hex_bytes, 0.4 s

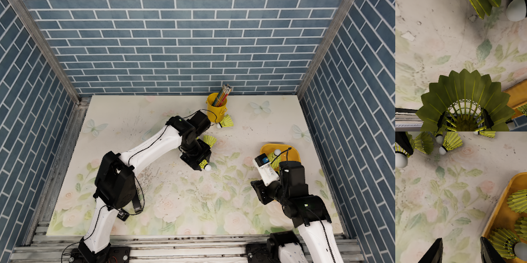R 219 763 319, -28 75 59, 88 -3 46, 43. L 28 816 412, 37 92 -9, 69 -21 69, 40. Camera 926, 1 82 57, 100 -1 0

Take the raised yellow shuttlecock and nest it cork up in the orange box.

8E464780A919A195E88826658848317C457D79EA3E
